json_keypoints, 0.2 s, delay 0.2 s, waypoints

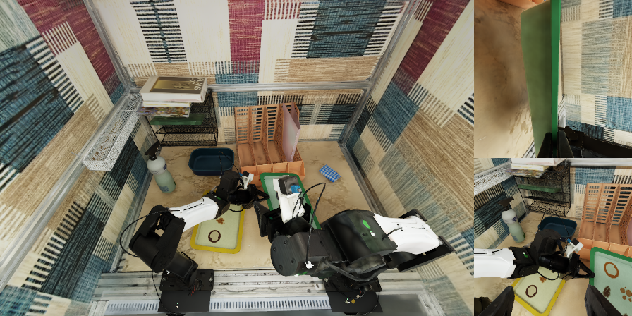R 92 26 435, 84 43 -33, 42 -90 -10, 65. L 264 -2 163, 18 -92 -36, -5 -37 93, 4. Camera -160 91 882, 66 3 -75, 1 -100 -3
{"right": {"points": [-8.7, -25.5, 474.5, 74.4, 64.1, 439.0, 109.8, -12.2, 430.3]}, "left": {"points": [242.3, 108.1, 206.0, 263.2, -6.3, 174.3, 264.4, 2.5, 152.2]}}

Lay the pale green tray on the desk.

{"right": {"points": [-8.2, -26.6, 473.9, 73.9, 64.2, 438.8, 110.4, -12.3, 429.8]}, "left": {"points": [248.9, 63.0, 177.0, 253.7, -54.8, 152.8, 254.7, -49.2, 133.7]}}
